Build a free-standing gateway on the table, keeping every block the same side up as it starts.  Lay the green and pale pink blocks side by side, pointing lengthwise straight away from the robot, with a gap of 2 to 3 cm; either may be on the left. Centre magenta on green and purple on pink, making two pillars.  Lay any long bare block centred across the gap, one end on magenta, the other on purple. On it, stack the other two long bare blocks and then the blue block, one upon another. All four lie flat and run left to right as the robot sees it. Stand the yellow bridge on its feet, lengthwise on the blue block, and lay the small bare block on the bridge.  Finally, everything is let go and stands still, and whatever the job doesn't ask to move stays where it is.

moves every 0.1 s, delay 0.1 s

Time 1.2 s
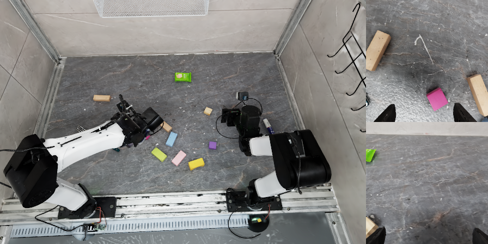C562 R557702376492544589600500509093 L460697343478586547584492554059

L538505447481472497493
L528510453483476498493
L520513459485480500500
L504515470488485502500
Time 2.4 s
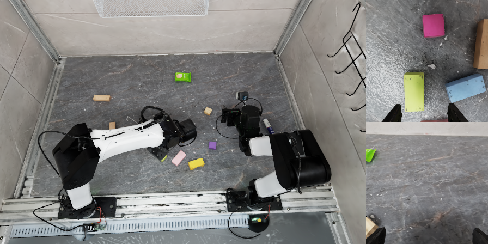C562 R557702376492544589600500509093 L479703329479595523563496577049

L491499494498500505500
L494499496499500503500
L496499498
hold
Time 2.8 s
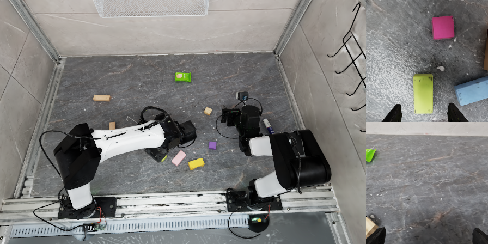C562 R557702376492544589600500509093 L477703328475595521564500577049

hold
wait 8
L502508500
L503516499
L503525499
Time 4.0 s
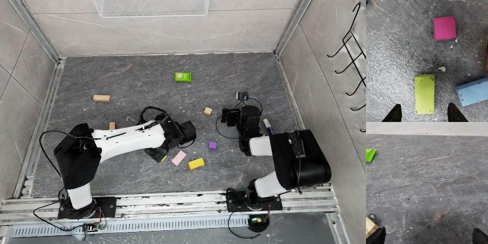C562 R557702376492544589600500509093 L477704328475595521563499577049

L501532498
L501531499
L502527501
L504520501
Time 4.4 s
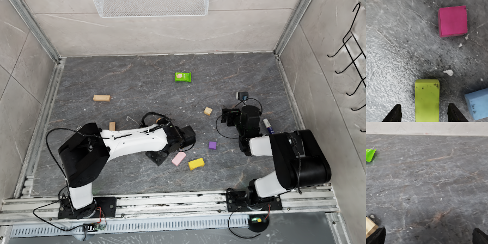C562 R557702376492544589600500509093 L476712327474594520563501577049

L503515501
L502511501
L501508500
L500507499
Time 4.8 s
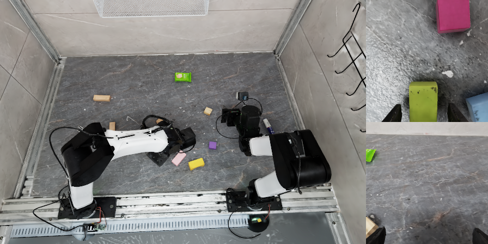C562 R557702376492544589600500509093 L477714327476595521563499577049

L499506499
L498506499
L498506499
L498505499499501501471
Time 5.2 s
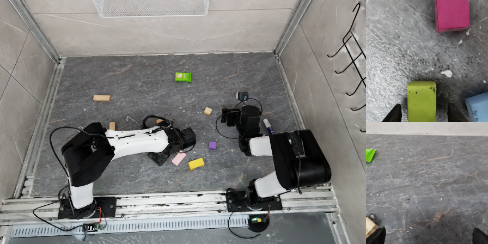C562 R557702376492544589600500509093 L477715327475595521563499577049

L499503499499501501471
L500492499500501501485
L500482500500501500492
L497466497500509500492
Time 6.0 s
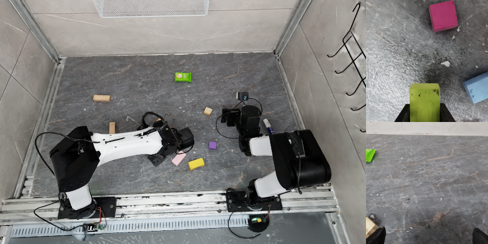C562 R557702376492544589600500509093 L474705323481595525579500561029

L477491482501553501490
L487502489502547500490
L496508494502541498490
L506510500503528497490
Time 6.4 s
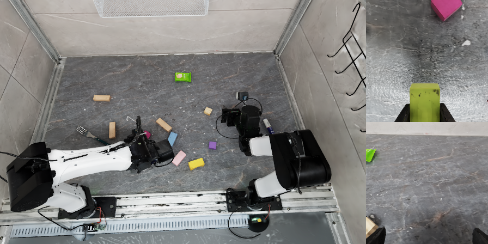C562 R557702376492544589600500509093 L464706315490595529598504520029

L510509502503519496490
L514502504503511494490
L514497505502507494490
L512494504502504494490
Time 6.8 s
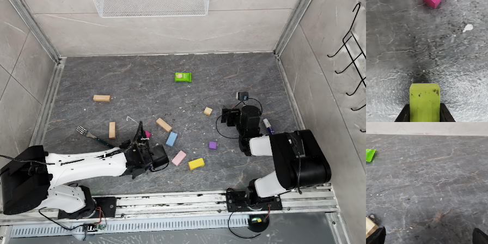C562 R557702375492544589600500509093 L464710314493595530600505507029

L510493504501503495490
L508493503501502495490
L508493503501502496490
L507494502501501496490
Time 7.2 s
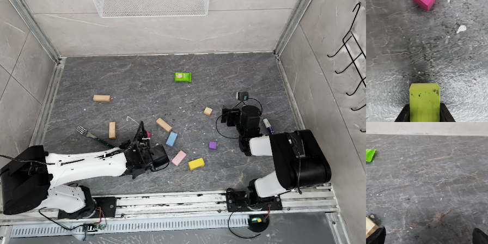C562 R557702375492544589600500509093 L465710315495595531600504505029

L506495502501501496490
L505496501500500497490
L503497501
L502499500
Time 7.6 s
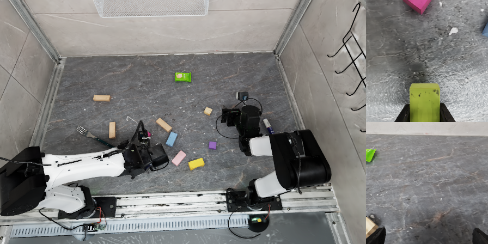C562 R557702375492544589600500509093 L466709315498595532600501504029

hold
hold
L501498501
hold
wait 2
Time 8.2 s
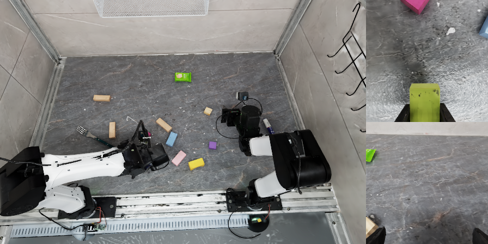C562 R557702375492544589600500509093 L467708315499595532600500504029

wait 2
L498508500
L498516500500498501490
L498521500
L496525499
L495521499
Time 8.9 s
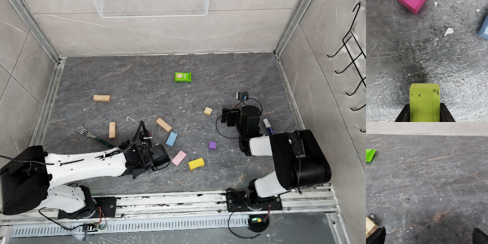C562 R557702375492544589600500509093 L467711315499595531600500504029

L496516500
L497511500
L496510500
L494510499
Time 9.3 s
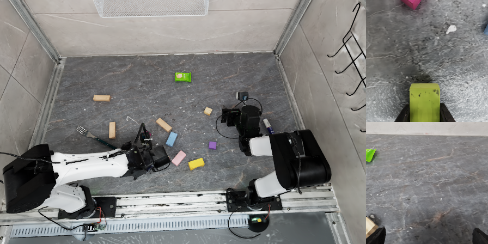C562 R557702375492544589600500509093 L468713316500595532600499504029

L493510498
L493510498
L494508499
L497504500500499501520
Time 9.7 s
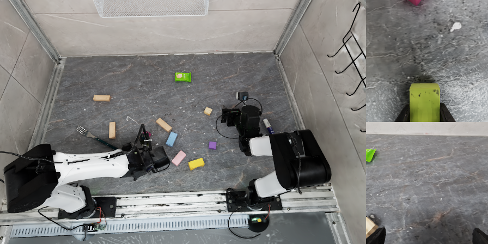C562 R557702375492544589600500509093 L467715315498595531600501504029

L499501501501499500520
L499488501501500500514
L499477501
L501451501501502500500
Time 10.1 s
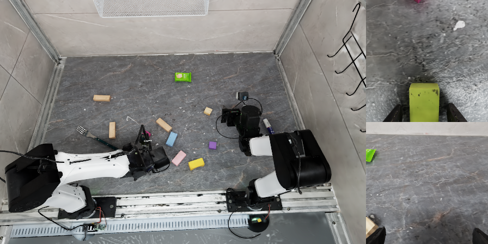C562 R557702375492544589600500509093 L466715315498595531600501505047

L506427503501504499500
L529438507501520499500
L545464508500537502500
L557497507499549506500
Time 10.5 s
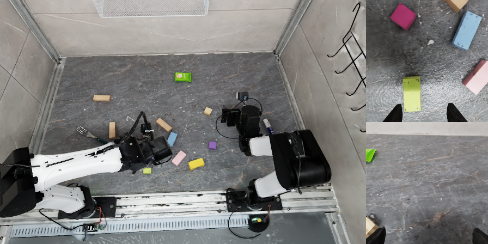C562 R557702375492544589600500509093 L475696319506594534600496494047

L567513507498555506500
L568516508499551501500
L565515509500545497500
L546511507501532495500
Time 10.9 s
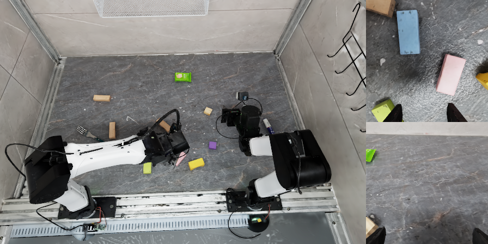C562 R557703375492544589600500509093 L491705321511596525586503450047

L532509505502521494500
L521500504502512494500
L515496503501508495500
L510497502500505497500
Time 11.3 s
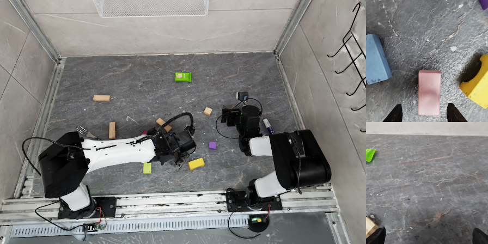C562 R557703375492544589600500509093 L497708322517596524578501437047

L508498501500504497500
L507498501500503497500
L507497502500503497500
L505497501500503498500
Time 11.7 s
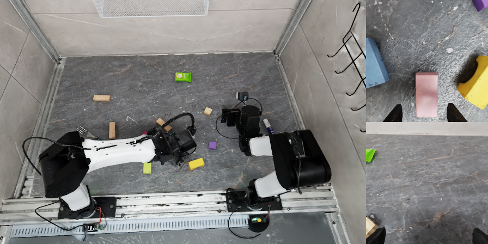C562 R557703375492544589600500509093 L498708322519595523577501436048

L504498501
L503498500
L503498501
L502498501
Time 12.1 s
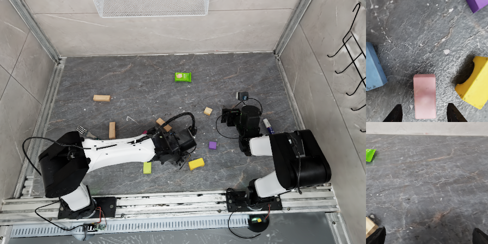C562 R557703375492544589600500509093 L498708322520595523575500434047

L502498501
L502498501
L501498501
L501498501
hold
L501508500500498500500
L500518499500497500500
L500524499500497500500
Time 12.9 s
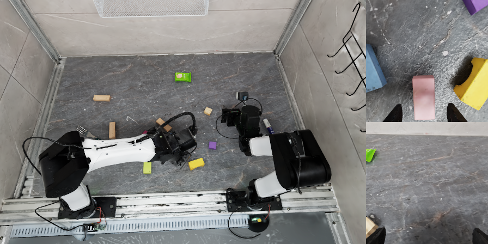C562 R557703375492544589600500509093 L500708323521595523575499434048

L497527498500497500500
L495523497
L496517498
L497510498
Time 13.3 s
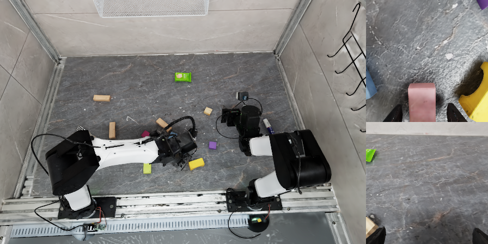C562 R557703375492544589600500509093 L500714323521595523576499435048

L496508498
L494508497
L493508496
R498493497498496500500 L492508496500498503500
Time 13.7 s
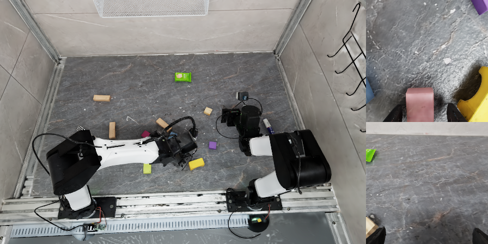C562 R557703375492544589600500509093 L501714323523594524576498435048

R495487493495492500500 L492509496499498503500
R487483483489480498490 L493507497
R480481476485470497490 L494504499
R473491466478460493487 L497501499501499501472
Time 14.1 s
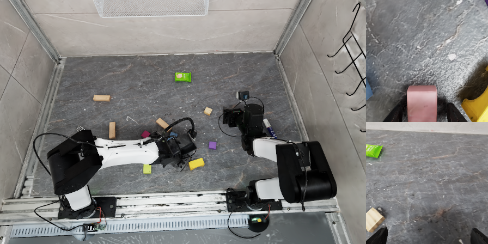C562 R556697373482549585598499521084 L499716322521595523577499436048

R466505454473454491492 L498500500501500501472
R462516445470451488488 L499488501501500500485
R462519438470450486491 L500476500501500500492
R464517435472450484487 L490461497500488500492
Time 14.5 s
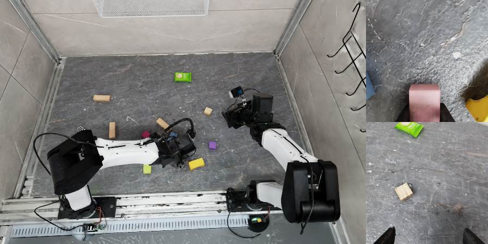C562 R549695364460569560581496559068 L498716322519595523578500437029

R466517435474450482492 L481446493501476499492
R466521433476451480488 L468450489502461497490
R470522433478452478492 L456463485502450498490
R480523441483460479491 L452489486500450500490
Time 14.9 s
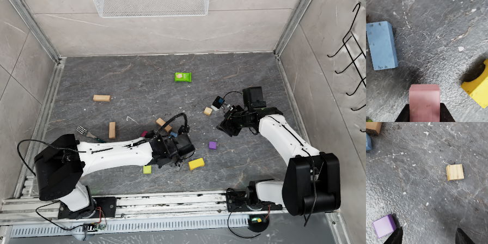C562 R538698349455586524543497590053 L493703320514595529593498462029

R489523452487467481495 L451510487499452502490
R498522466491479486500 L463518491499466503490
R502519478493487491500 L477515495501478501490
R504513485494493494500 L490506498502489500490
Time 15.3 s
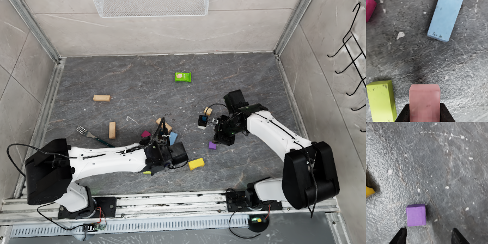C562 R534703340465593508517498598048 L481708316500595531600500499029

R505510486494496496500 L495502499501495500490
R503508486494497497500 L498499500
R503507486494498498500 L498498500
R502507486494498498500 L498499500
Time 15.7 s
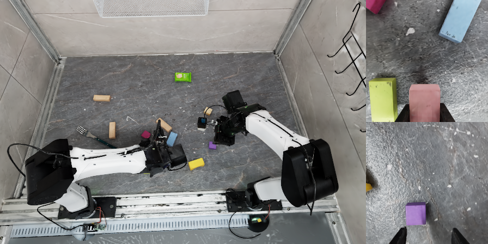C562 R535704340466594508515497599048 L481709316499595531600499504029

R502507486494498499500 L497499499
R502506487494498499500 L497499499
R502504490495499499500 L497499499
R501502493497499500500 L498499499
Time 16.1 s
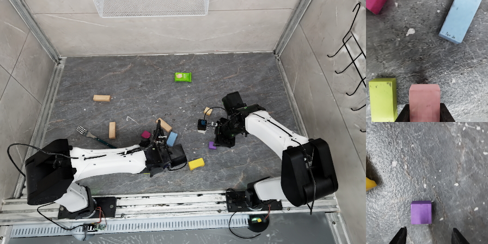C562 R536706338468595504514501599048 L481709316499595532600499504029

R500500496
hold
hold
R499499501
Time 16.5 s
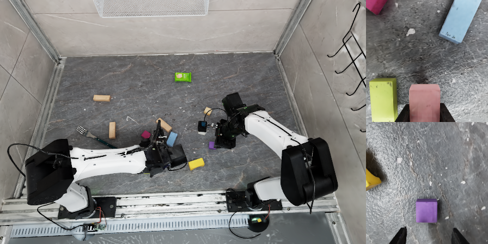C562 R536706337468595502513502599048 L480709316499595532600500504029

R498499501
R499499501
R499499501
hold
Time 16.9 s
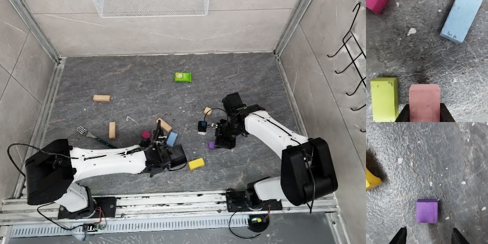C562 R536706337468595502513503599048 L480709316499595532600500504029

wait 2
L501507500501499500490
L501516499
L500521499
L499525499
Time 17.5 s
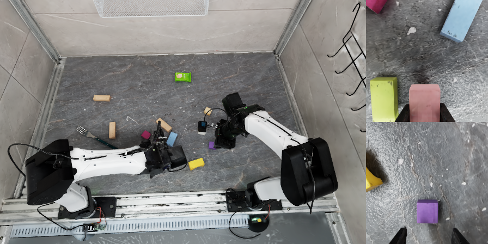C562 R536706337468595502513503599048 L480711315498595532600501504029

L500520501
L503515501
L503510502
L502508501
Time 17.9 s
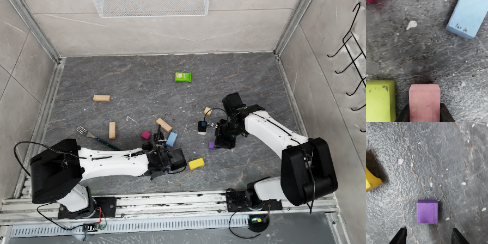C562 R535706337468595502513503599048 L480714315498595532600501504029

L500508500
L499508500
L498508500
L498508500
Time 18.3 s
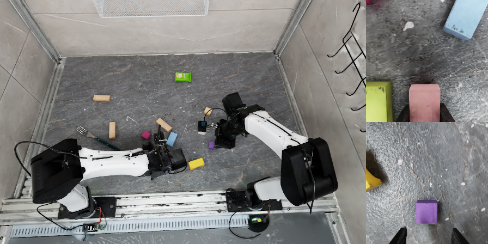C562 R535706337468595502513502599048 L480715316499595532600500504029

L498506500499499500520
L500503500500499500520
L501490501500499499514
L500478500
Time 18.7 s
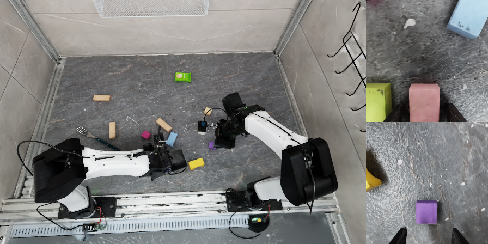C562 R535706337468595502513502599048 L480716315498595532600501505047

L498456506500504500500
L497435513500508499500
L486441535500521498500
L470460554499532500500
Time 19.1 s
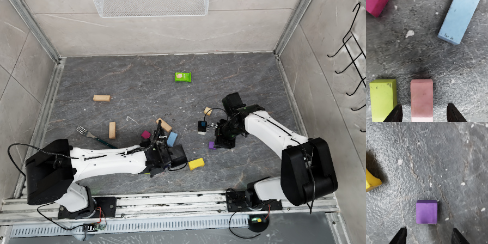C562 R535706337468595502513502599048 L481702320503594534600497500047

L459487563498541503500
L463503562497549504500
L481511551498549501500
L494513543500546497500
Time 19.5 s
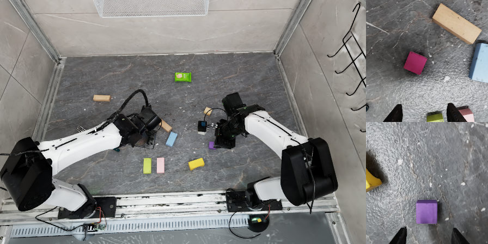C562 R535706337468595502513502599048 L462701341505596529596503473047

L506516525501536496500
L512514514501526495500
L514506507502517494500
L513499506502510494500
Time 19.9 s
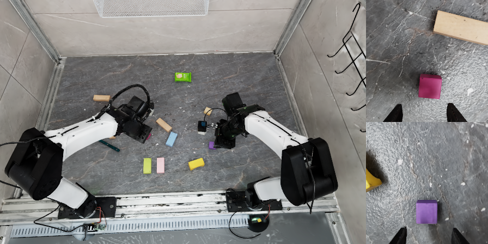C562 R535706337468595502513502599048 L461708346512596524586502449047

L510496505502506494500
L508495505502504494500
L507496504501504495500
L507496504501503495500
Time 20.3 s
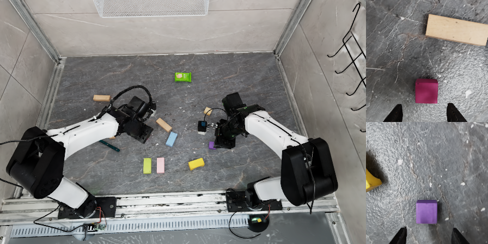C562 R535706337468595502513502599048 L462708347514596525584502446047

L506496503501502496500
L505496502501502497500
L503497502
L501497501
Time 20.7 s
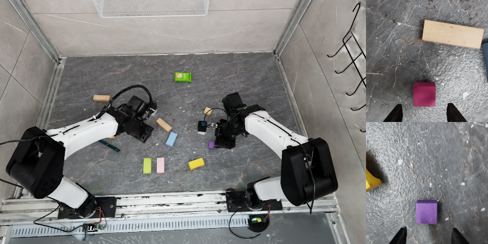C562 R535706337468595502513502599048 L463707347517595525583500444047

L500497501
L500498501
L500498501
L500498501
L500498501
L500498501
L500498501
L500498501
L500498501
L500498501
L500507502
L501516504501499499500
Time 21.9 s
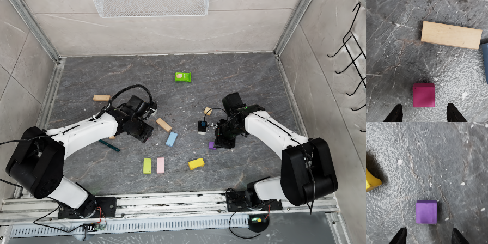C562 R535706337467595502513502599048 L463707348518595525583499444047

L501523503
L499529500
L499527499
L499522499
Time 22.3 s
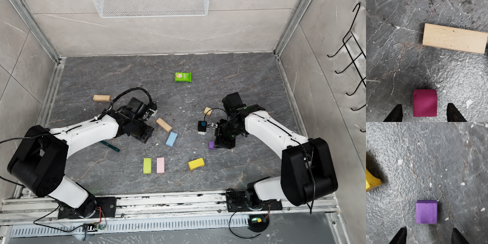C562 R535706337467595502513502599048 L463712349519594527583499444047

L500515499
L499513498
L498512497497499502500
L497513496497500502500
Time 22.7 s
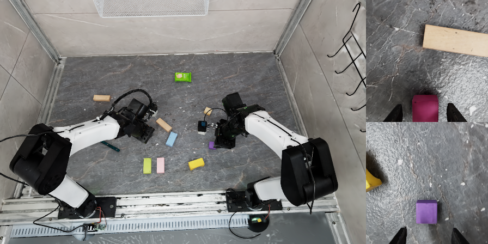C562 R535706337467595502513502599048 L464712349520594529583499444047

L497513495496500502500
L497513495497500502500
L497511496497500502473
L498507497498500501473
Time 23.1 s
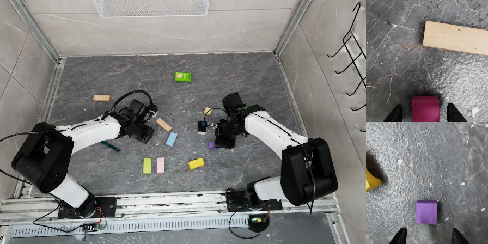C562 R535706337467595502513502599048 L463715349518595526583499445035

L500493499499500500485
L500483499499500500492
L501466488500493500492
L502450478500487500492
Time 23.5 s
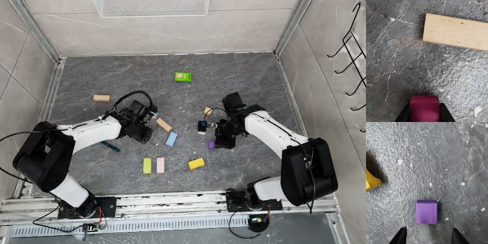C562 R535706337467595502513502599048 L462714348517595524584499445029

L504448459501475499490
L505455443502467500490
L500475431500459501490
L492490427498454503490
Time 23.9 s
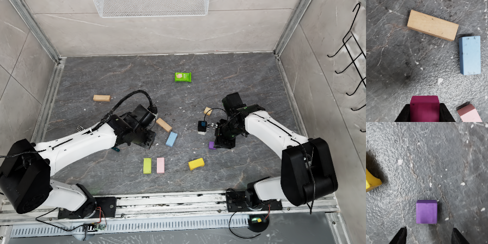C562 R535706337467595502513502599048 L470700329514594530594496466029

L484505441498456504490
L481511456500461504490
L480513477502470503490
L483512491503479503490
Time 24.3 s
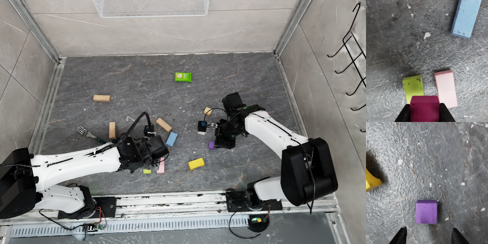C562 R535706337467595502513502599048 L470703315504596529600497494029

L486507499503487503490
L491503501504493503490
L493500501504496503490
L494499501503498503490
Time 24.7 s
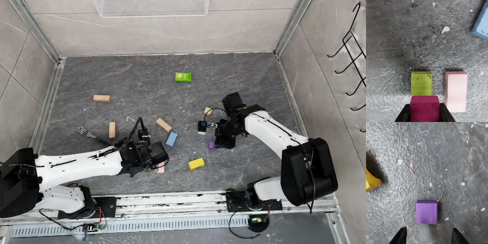C562 R535706337467595502513502599048 L468705314501595530600497504029

L493499501503499503490
L493499501503499503490
L494499500502499503490
L495498500
